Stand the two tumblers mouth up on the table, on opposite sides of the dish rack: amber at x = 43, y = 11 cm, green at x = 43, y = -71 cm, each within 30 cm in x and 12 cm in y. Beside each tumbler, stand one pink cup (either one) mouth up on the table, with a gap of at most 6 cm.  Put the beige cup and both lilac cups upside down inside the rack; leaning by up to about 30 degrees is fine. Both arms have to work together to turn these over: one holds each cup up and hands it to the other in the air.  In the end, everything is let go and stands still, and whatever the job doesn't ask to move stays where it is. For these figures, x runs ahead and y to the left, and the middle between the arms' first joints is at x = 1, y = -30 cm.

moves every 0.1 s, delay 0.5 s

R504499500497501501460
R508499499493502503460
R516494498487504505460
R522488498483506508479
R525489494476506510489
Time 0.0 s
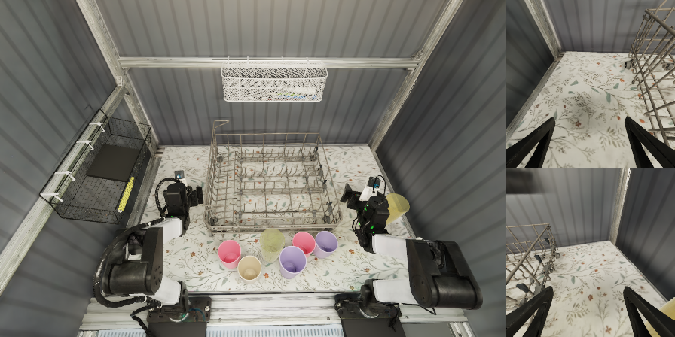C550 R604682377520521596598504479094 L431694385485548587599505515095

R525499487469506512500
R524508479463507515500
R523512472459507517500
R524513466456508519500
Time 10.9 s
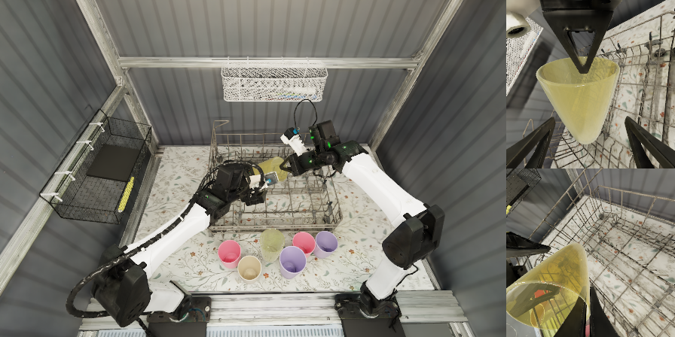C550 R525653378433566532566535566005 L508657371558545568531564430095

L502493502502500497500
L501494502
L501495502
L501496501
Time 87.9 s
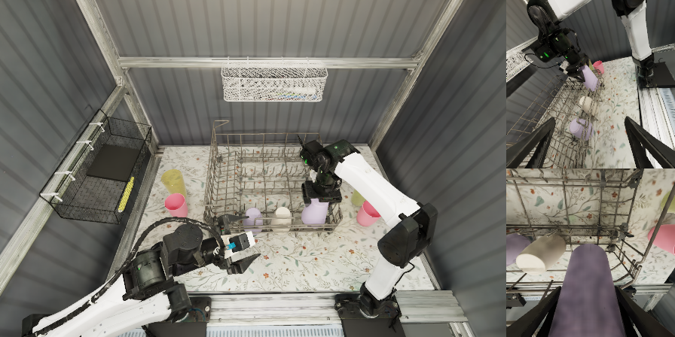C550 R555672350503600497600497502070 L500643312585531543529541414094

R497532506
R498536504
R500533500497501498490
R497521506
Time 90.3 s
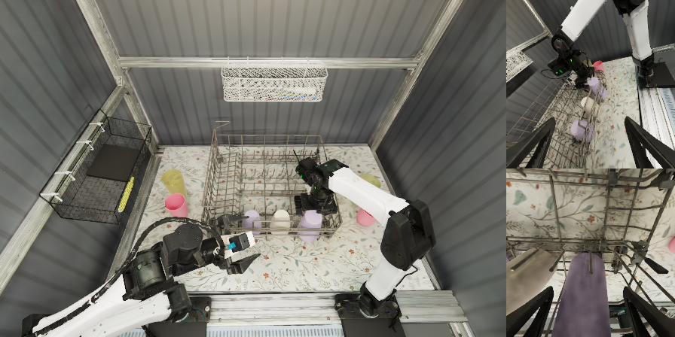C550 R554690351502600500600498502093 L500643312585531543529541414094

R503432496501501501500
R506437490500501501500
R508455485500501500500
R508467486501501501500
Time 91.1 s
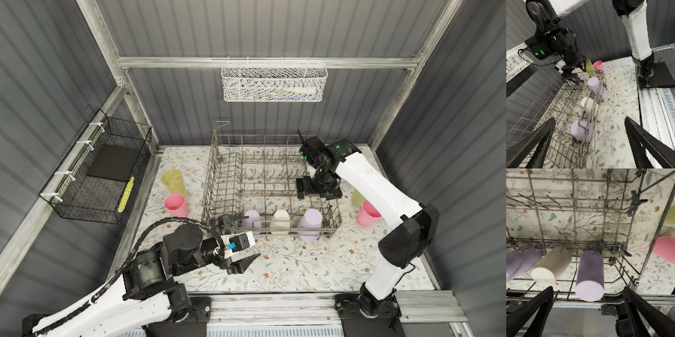C550 R552667355498600508600502502093 L500643312585531543529541414094

R502485496503501502500
R502485496503501502500
R502487496503501502500
R501492497
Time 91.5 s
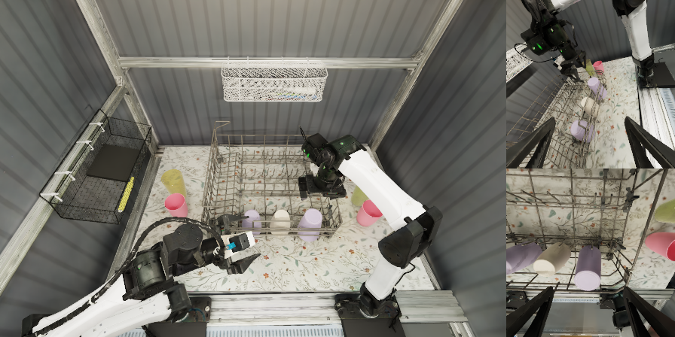C550 R554665353499600506600501502093 L500643312585531543529541414094

R500498498
hold
R499502501
R499502501
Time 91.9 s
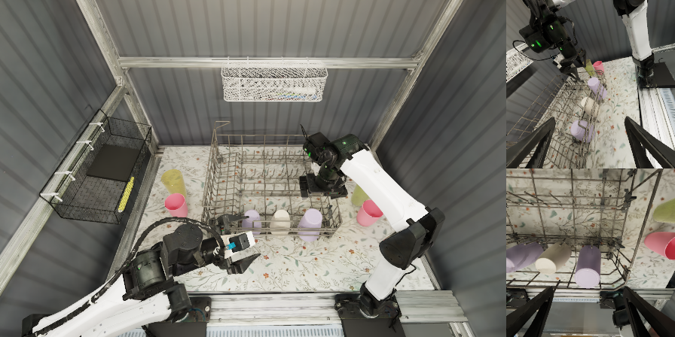C550 R554663352498600507600502502093 L500642312585531543529541414094

R499502501
R499502501
R499502501
R499502501
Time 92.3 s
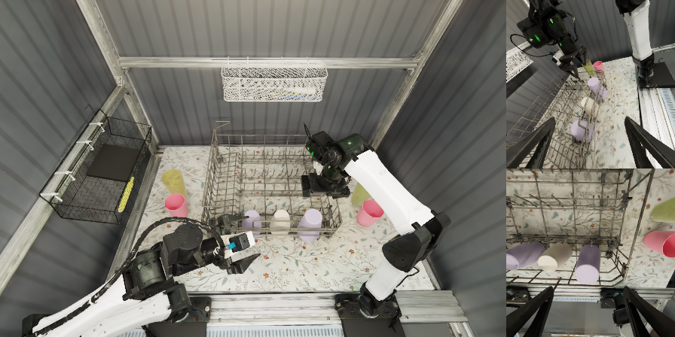C550 R555660351497600509600503501093 L500642312585531543529541414094

R499502501
R499502501
R499502501
R499502500
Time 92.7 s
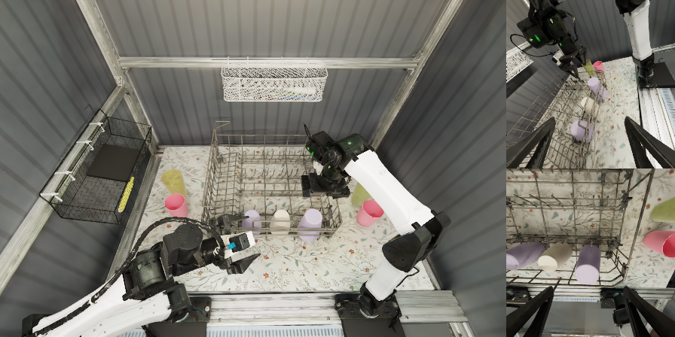C550 R555660351497600509600503501093 L500642312585531543529541414094

R499502500
hold
hold
hold
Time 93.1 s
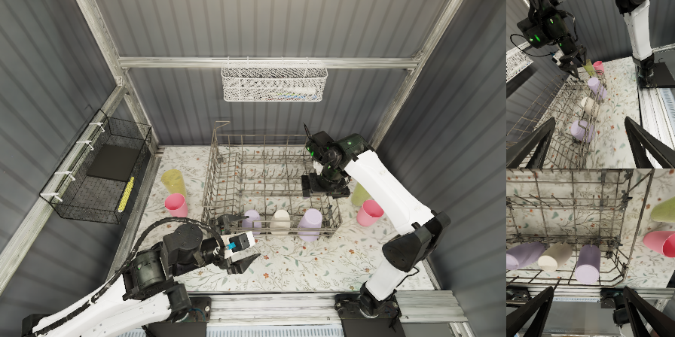C550 R555660351497600509600503501093 L500642312585531543529541414094

hold
hold
hold
hold
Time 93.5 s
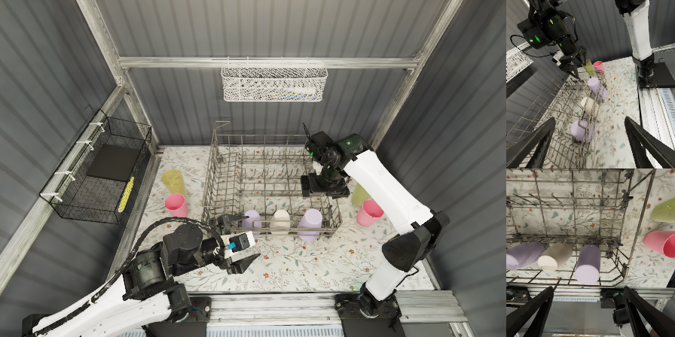C550 R554661351497600508600503501093 L500642312585531543529541414094

done
